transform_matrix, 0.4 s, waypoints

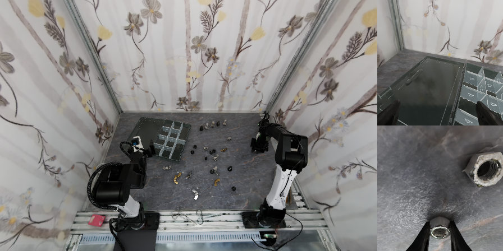R 387 -377 15, -2 0 -100, -37 -93 0, 23. L 377 323 132, 98 10 -16, 12 -98 12, 93. Camera -125 80 907, 63 -2 -77, -1 -100 2
right matrix: 0.929 -0.370 -0.016 0.387 -0.370 -0.929 0.004 -0.377 -0.017 0.002 -1.000 0.015; gripper: 0.023
left matrix: 0.148 0.121 0.982 0.377 0.141 -0.985 0.100 0.323 0.979 0.123 -0.162 0.132; gripper: 0.093

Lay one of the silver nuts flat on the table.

right matrix: 0.969 -0.246 -0.018 0.423 -0.246 -0.969 0.003 -0.339 -0.018 0.001 -1.000 0.053; gripper: 0.000
left matrix: 0.147 0.121 0.982 0.377 0.141 -0.985 0.101 0.323 0.979 0.123 -0.162 0.132
